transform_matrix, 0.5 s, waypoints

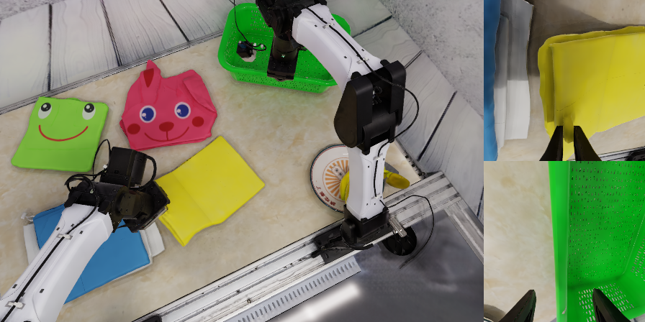R 454 -320 137, 20 -15 -97, 79 -56 25, 55. L 245 108 79, 7 -25 -97, 25 -93 26, 9. Camera 4 2 809, 34 -15 -93, -42 -91 0
right matrix: 0.581 0.789 0.200 0.454 0.814 -0.560 -0.153 -0.320 -0.009 0.252 -0.968 0.137; gripper: 0.055
left matrix: 0.966 0.248 0.070 0.245 0.258 -0.934 -0.246 0.108 0.004 0.256 -0.967 0.079; gripper: 0.009

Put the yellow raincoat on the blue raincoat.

left matrix: 0.968 0.241 0.064 0.243 0.250 -0.933 -0.261 0.112 -0.003 0.268 -0.963 0.096; gripper: 0.000
